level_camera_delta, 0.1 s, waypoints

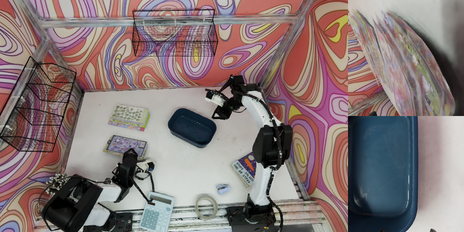R 207 797 536, -45 88 14, 50 12 86, 39. L -215 902 365, -9 50 86, -19 84 -51, 50. Camera 937, 0 83 55, 100 0 0

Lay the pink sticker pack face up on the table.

R500500500499499499501 L490511474483499503501
